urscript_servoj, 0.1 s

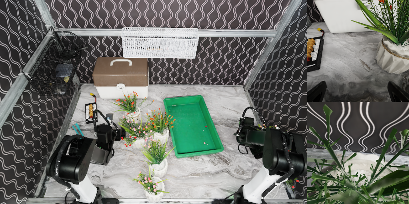R joints -14 101 43 -9 51 60, 280 -506 38, 6 -81 -59, -100 -9 3, 91. L joints -8 96 20 51 -7 -1, 382 274 64, 91 1 -42, -1 -100 -4, 99. Camera -129 61 894, 63 0 -77, 1 -100 1
servoj([-0.2384, 1.7565, 0.7448, -0.1617, 0.8844, 1.0502]) # right
rq_move(23) # right
servoj([-0.1459, 1.6733, 0.3507, 0.8815, -0.1288, -0.0202]) # left
rq_move(2) # left

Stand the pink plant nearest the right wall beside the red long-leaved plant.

servoj([-0.2409, 1.7502, 0.7453, -0.1582, 0.8836, 1.0476]) # right
rq_move(0) # right
